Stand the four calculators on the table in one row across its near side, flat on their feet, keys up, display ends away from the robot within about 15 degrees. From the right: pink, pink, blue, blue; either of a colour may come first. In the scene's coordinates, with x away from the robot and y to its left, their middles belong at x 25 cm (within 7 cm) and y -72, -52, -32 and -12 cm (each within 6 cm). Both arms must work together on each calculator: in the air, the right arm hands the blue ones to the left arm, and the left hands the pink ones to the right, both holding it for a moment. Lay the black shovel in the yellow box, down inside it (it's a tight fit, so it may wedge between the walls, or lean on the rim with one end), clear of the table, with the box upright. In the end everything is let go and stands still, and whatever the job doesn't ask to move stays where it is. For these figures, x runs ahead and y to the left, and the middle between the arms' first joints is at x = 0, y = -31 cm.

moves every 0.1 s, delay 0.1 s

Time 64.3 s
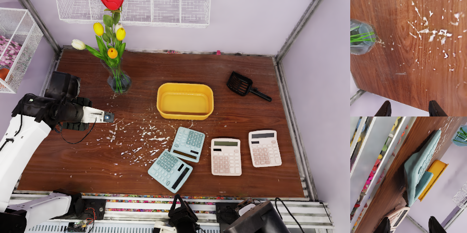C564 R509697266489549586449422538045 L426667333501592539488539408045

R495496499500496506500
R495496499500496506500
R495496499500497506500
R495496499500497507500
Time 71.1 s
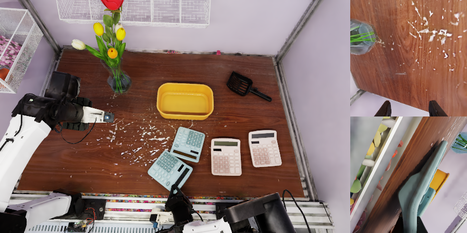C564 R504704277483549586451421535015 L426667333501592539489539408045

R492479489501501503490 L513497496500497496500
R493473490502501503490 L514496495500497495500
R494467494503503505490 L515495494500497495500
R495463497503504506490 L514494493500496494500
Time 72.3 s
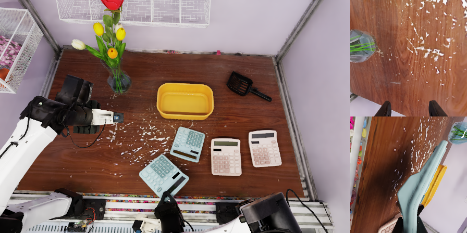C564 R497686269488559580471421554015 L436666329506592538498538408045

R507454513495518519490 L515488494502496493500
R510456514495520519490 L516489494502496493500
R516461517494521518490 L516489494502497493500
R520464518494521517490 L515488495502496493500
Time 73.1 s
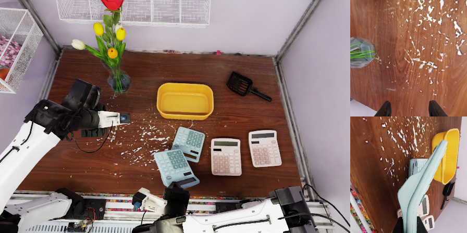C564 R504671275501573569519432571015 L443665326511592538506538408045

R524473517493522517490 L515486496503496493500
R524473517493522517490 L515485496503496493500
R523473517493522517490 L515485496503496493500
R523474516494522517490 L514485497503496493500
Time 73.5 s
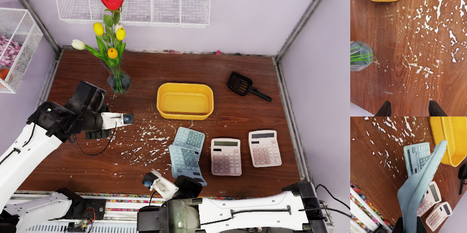C564 R511667278506581559544445571015 L447665325514591538509537408045

R523475515494522516490 L514484497503496493500
R522476514494521516490 L514484497504496493500
R521477515493522516490 L515484497504496492500
R520478515493522516490 L514484497504496492500
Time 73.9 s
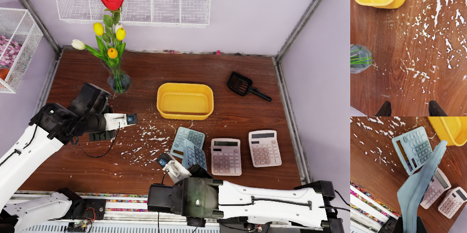C564 R517662282508588548567460563015 L450664323517591538513536408045

R517479515493522515490 L514484498504496493500
R514480515493521515490 L515484498504496493500
R511481516493521515490 L516484499504496492500
R510481517493521515490 L515483500504495492500
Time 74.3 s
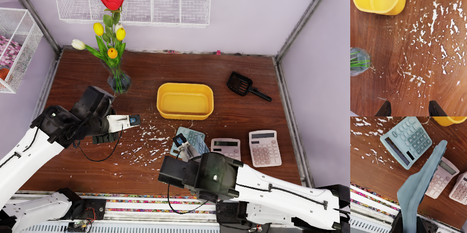C564 R522659286507593535585476548015 L454663321519591538516535408045

R509480518494520516490 L514483500505495492500
R507480518494520516490 L515482500505495492500
R505482519494520515490 L515482501505496492500
R502483520493520515490 L515482501505495492500
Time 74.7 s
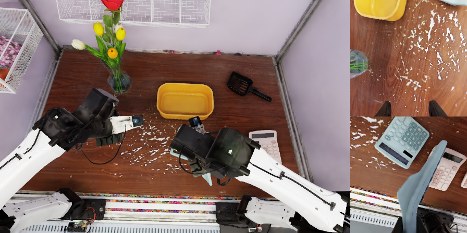C564 R525655292501597523596492528015 L457662319522590538520534408045

R500486523493519514490 L515482502505495492500
R498488525492519514490 L516482502505495492500
R497489526492519514490 L516482502505495492500
R497488527493519515490 L516482502505496492500
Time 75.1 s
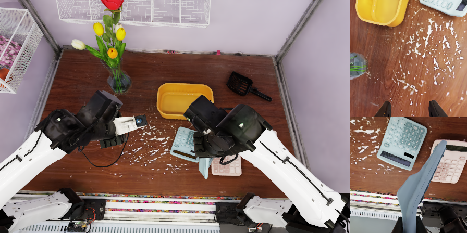C564 R526653299493599511600507505015 L461661318524589539523533409045

R498489527493519515490 L516483501505496492500
R499489527493519515490 L515483501505495492500
R500490526493519515490 L516482500505495492500
R499492525493519515490 L515482500505495492500
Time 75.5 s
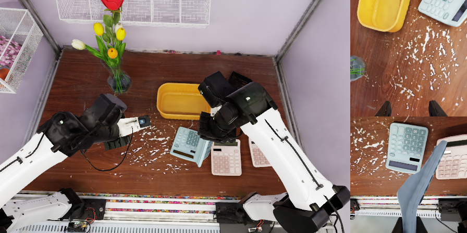C564 R527652308481598503596519481015 L464660316527588539526533409045

R499493524493519515490 L515481500505495492500
R498492525493520515490 L515481499505495492500
R494494527494520516490 L515480499505495491500
R490495529494520516490 L515481500505495491500
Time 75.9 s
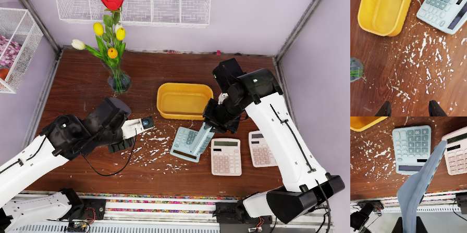C564 R528653315468595497586527458015 L468659314529587540530532410045

R479500530494520516490 L514481502505495491500
R470503532494519515490 L515481503505495491500
R473501526497515512490 L513482504505496492500
R469503524497514511490 L513482505504496493500
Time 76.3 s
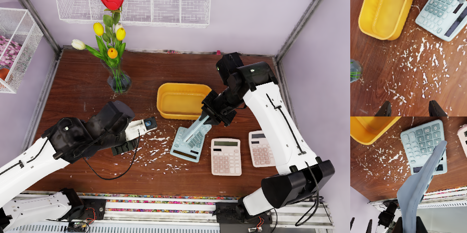C564 R524656323456590494572531438015 L470659313531586541533531411045

R465504521497513511490 L513484507504496493500
R460507520495513510490 L515485508504496493500
R458512519493513510490 L516489509504496493500
R460513517493513509490 L517489511504497493500
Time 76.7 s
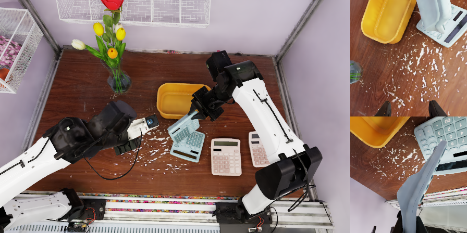C564 R514660329448585493561531427015 L473657314532585542536530412045

R464510514494512509490 L517488511504497493500
R476503510497509507490 L514487510504497494500
R479502509498507506490 L515487511504497494500
R481501507499506505490 L517487513505497493500
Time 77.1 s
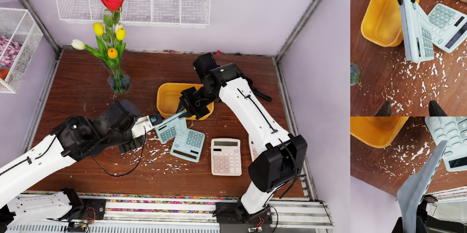C564 R505665332442581492551528419015 L475658315533584543538529413045

R481504506498505505490 L518489514505497493500
R486502504499503504490 L517489514504497494500
R491499504501502503490 L516489513504497494500
R495497503502501502490 L515488512504497494500
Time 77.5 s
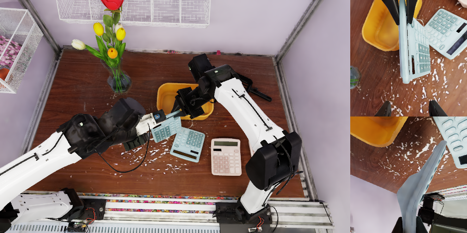C564 R501666334440580491547526415015 L478659318534583544540529413045

R496496502503500502490 L514488512505497494500
R496496502503500502490 L513487512505497494500
R496496502503500502490 L513488513505497494500
R496496501503500502490 L512487511504498494500
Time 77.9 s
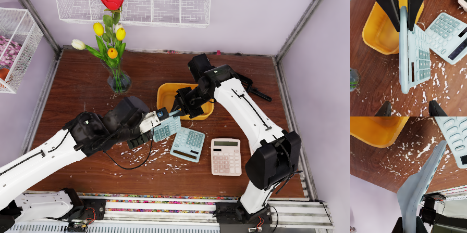C564 R501666334440579492546526415015 L480660320534583544542529414045

R498496500 L510487509504498494500
R499496500 L509486507504498495500
R500495500 L508486506504499495500
R500494500 L508486505504499495500
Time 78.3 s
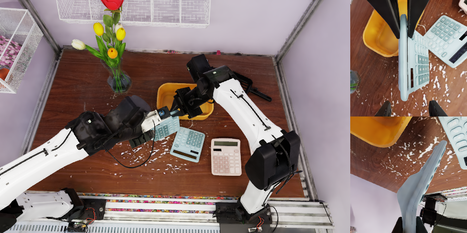C564 R500667334439579493546527415015 L481660320535582545542529414045

R501495499 L508487505504499495500
R501495499 L507488505503499496500
R501496499 L504492504502499498500
R501497499 L502496502
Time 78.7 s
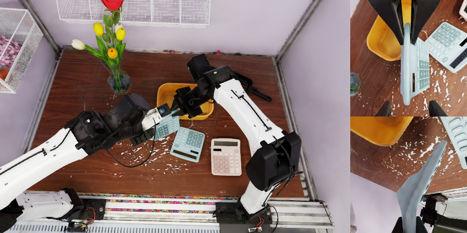C564 R500666334439579494545529416015 L483657322538580547544529415045

hold
L499503499
L500502499
L500502499
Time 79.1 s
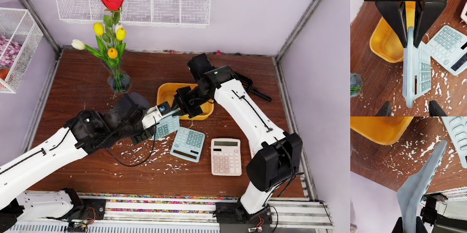C564 R500666334438579494545529416015 L483656322538579548545530416045

L500502498
L499501499
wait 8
L504505504499501499500
L508510509499502497500
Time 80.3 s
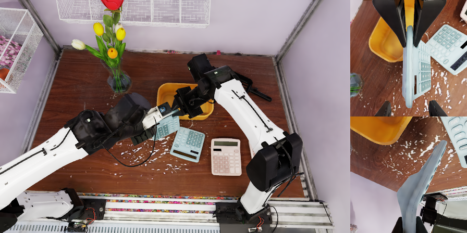C564 R500666334439579494545529416015 L483657322538579548545530416045

L509510509499503498500
L510513511500502498500
L510514510500502498500
L509515510500502498500
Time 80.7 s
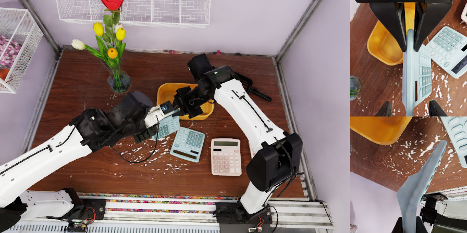C564 R500666334439579494545529416015 L485659324539579547544529415045

L508514510
L507511509
L506510508
L506511507
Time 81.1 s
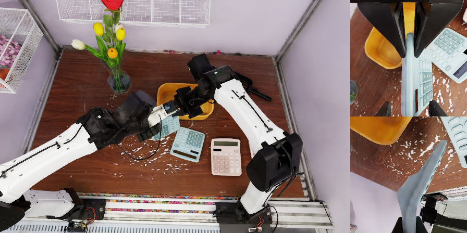C564 R500666334439579494545529416015 L487661326540579547544528415045

L505513507
L505513506
L504511505
L503508504
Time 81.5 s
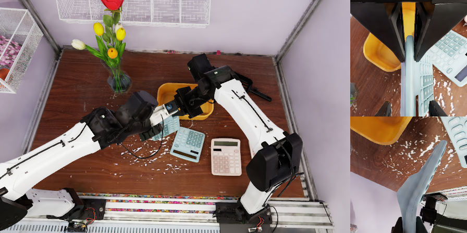C564 R500666334439579494545529416015 L488663327540579547544528415045

L502506504
L501507503
L501507503499501499492
L501506502499501500492
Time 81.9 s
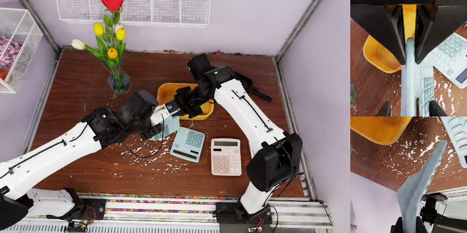C564 R500666334439579494545529416015 L489664328540579547544528415044

L501504501499501500494
hold
hold
hold
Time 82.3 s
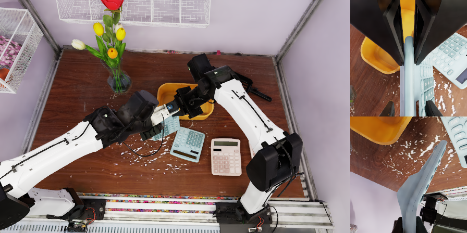C564 R500666334439579494545529416015 L489665328541579546543527414037

L499500500500500500490
L499500500500500500490
L499500500500500500467
L500499500500500500472
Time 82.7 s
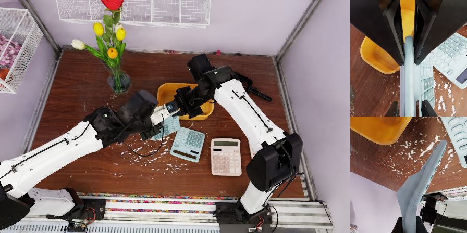C564 R500666334439579494545529416015 L489665328541579546543527414021

L501499499500500500486
L500499499500500500486
L500499499500500500486
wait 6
R500500501500500500532
R500500501500500500532
R500500501500500500524
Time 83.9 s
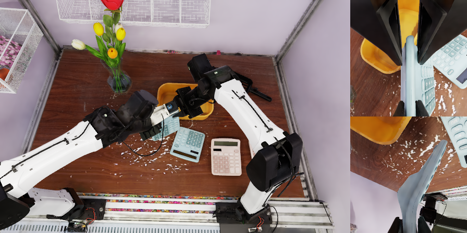C564 R500665334438578494545529416033 L489666328541579545543527414015

L501498501
R506494502 L501498502
R512487502501499498500 L501498502
R518483497502494495500 L493501501498502499490
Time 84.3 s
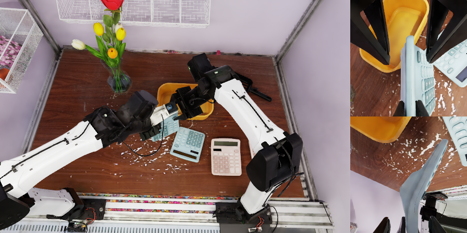C564 R500664334438578494545530416045 L489666328540580545543527414015

R524485492503490490500 L486504501494505499490
R520500485503485485500 L472509498488508499490
R516517481502481481500 L462512494484512499490
R512526484499485483500 L471509489486511499490
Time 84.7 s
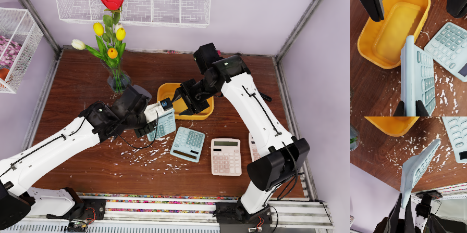C564 R504655333441581495553534422045 L483668331541582539541521411015

R508530484500484482500 L472508482485514497490
R507530485502482481500 L472508479483516495490
R507525489502485484500 L477506480485514495490
R507525489502484483500 L472508480484514494490
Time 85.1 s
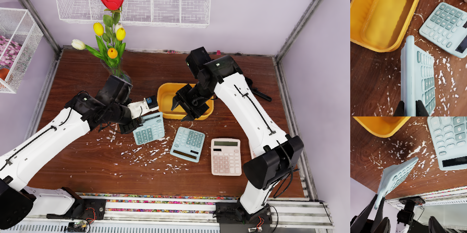C564 R504659329453587490568529432045 L472671330544587523534508406015

R508526490503483482500 L473510477481516493490
R507523491503485484500 L479509479483514493490
R507524490503483482500 L475511481481514493490
R509525490504482480500 L475508480480516491490
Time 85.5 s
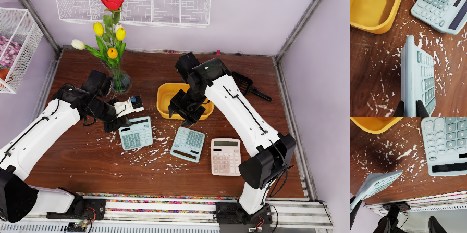C564 R504663325464592487580523444045 L461675328547588507526493404015

R509522493502486483500 L482502483484513491490
R509523491503484482500 L480503485482513490490
R510523491504482481500 L481503483480515489490
R510525489505479478500 L480505487477515488490
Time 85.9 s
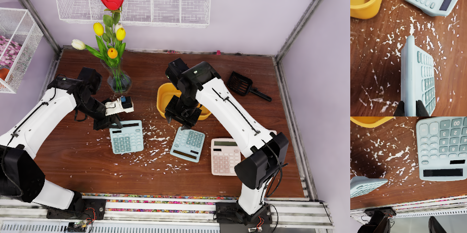C564 R503666322476596487589516457045 L453679328550586490516480403015

R509527487504477477500 L478509488475513488490
R511527488504477475500 L487509485475511489490
R513527490505477475500 L493508483475509489490
R514526490505477475500 L499508481476505490490
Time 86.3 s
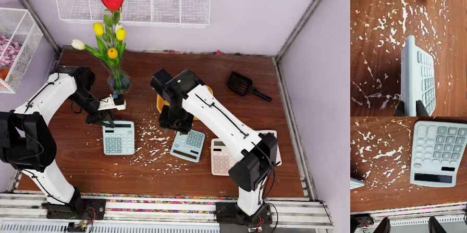C564 R502671318493599490597504478045 L445687331552580469503462407015

R514525490505477475500 L502508481477502492490
R516526490505477473500 L503509482477500493490
R516527490505477472500 L504509484477499494490
R516526491505477472500 L504512487478498494490
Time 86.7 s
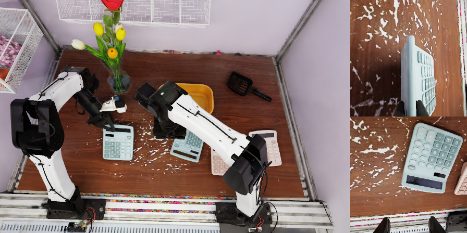C564 R501674314510599497599490499045 L444694329552573455498449414015

R516524492506477473500 L503516489480498496490
R516523493506477473500 L501518493483498497490
R516522494507477473500 L500519497487499498490
R514522495507477473500 L499517499491500498490
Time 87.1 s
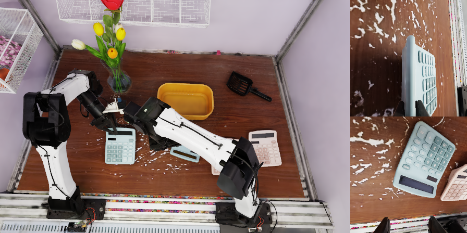C564 R501679309527596507594472519045 L445699327555564446498436423015

R514521496508476473500 L498516500495500499490
R512520497508476473500 L498513500497501499490
R512519497509476474500 L497511500
R510519498509476474500 L497510500499501499532
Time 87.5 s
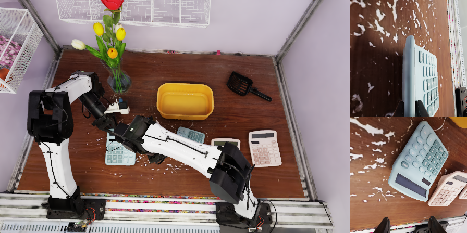C564 R501684305541589519581455537045 L445701327556561443499432426014

R511518498509476474500 L497510500499501499532
R509518499509476474500 L498508499497501499525
R509517500510475474500 L498502493494500499500
R508516501510475475500 L496497495495500499500
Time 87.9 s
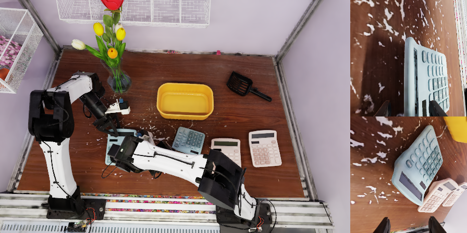C564 R501689302549580534563440550045 L445705329555563445497436424045

R508516501510475475500 L493490498499499500500
R507514502510477476500 L490485502502500500500
R507512503510479478500 L489482505504500500500
R507509504508483481500 L491480505505500500500
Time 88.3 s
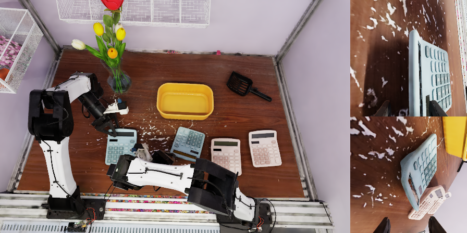C564 R501693299552570549541429557045 L443705330556563446497436423045

R507506506507486483500 L492479503505500500500
R507504506506489485500 L494478502504500500500
R508505506506490486500 L494477502505500500500
R508505504506491486500 L494477503505500500500
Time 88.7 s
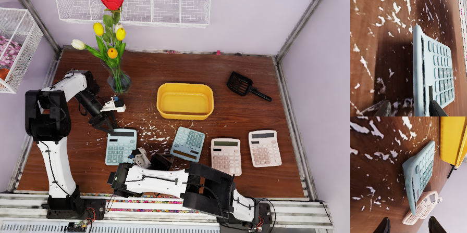C564 R500694299551565557531425558045 L441704333556566449497440420045

R508504504505492487500 L496479500
R508503504504494487500 L496480500503500500500
R509503505504495488500 L496480500503500500500
R510503505504495488500 L497480500
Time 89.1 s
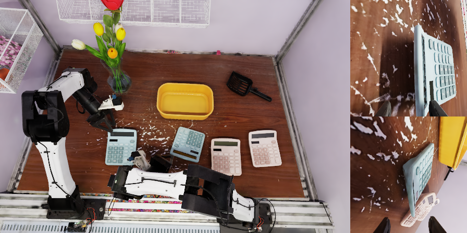C564 R500695299550563559528423558045 L439702334556567452497443418045

R510502505504495488500 L498480499
R509501504503496490500 L499482497
R506499502502497493500 L500482496
R504497501501498496500 L500483496
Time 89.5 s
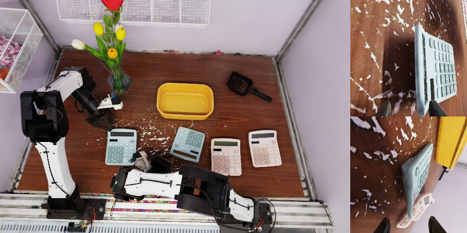C564 R502696300553558562520420557045 L439702335556568453497445417045

R503497500 L500483496
R502499500 L500485496
L500489496
L500494495
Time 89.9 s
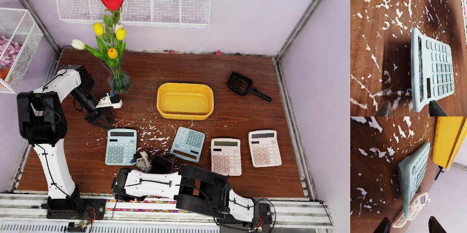C564 R502696300554555564517419556045 L438698336556570455497448415045

L501497494496500499500
L501498494496500499500
L501498494496500500500
L501498494496500500500
L501498494496500500500
L501498494496500500500
L501497494496500500500
L501498494496500500500
L501497494496500500500
L501497494496500500500
L501497494496500500500
L501497494496500500500
L501497494496500500500
L501497494496500500500
L501497494496500500500
L501497494496500500500
L501497494496500500500
R503505504 L500497494496500500500
R506510508 L500497494496500500500
R509515513 L500497494496500499500
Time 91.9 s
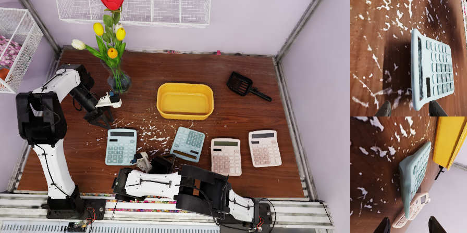C564 R503697300554555563516419557045 L438698336556570456497448414045

R509517517 L500497494496500499500
R508515520502500503500 L500497494496500500500
R505512521503499504500 L501497494496500500500
R502507520503498504500 L501497494496500500500
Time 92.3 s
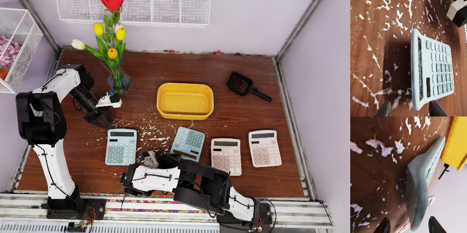C564 R509703303557555560515420559045 L438698336556570456497448414045

R500504518504497504500 L500497494496500499500
R496500514504497504500 L500497494496500499500
R494497510504497504500 L501497494496500500500
R493496507504498504500 L501497494496500500500
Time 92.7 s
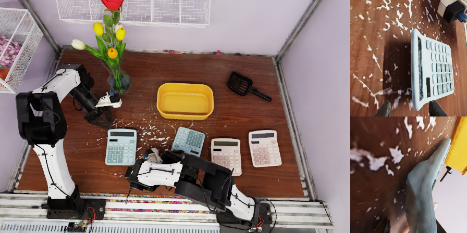C564 R511706307556556561515421559045 L438698336556570456497448414045

R495496506503498503500 L501497494496500499500
R495496506503498503493 L500497494496500499500
R495496506503499503493 L500497494496500500500
R496496505503499502500 L501496494497500500500
